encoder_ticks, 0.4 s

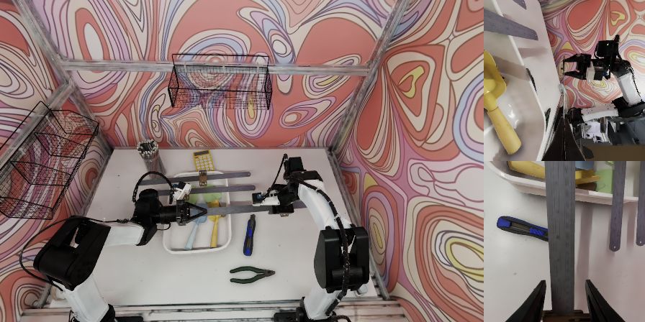R joints 4 99 79 -57 -22 -92, 357 -213 136, 17 39 -90, 97 10 23, 51. L joints -19 106 41 51 62 -65, 328 29 155, 13 -99 -10, -20 -13 97, 1. Camera -77 -74 910, 64 -4 -76, -3 -100 3
2098,3175,2945,1398,1795,1004,51,1830,3254,2519,2631,2758,1304,1

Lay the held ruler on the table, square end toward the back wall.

2098,3176,2947,1395,1800,1003,9,1830,3254,2520,2631,2758,1304,0
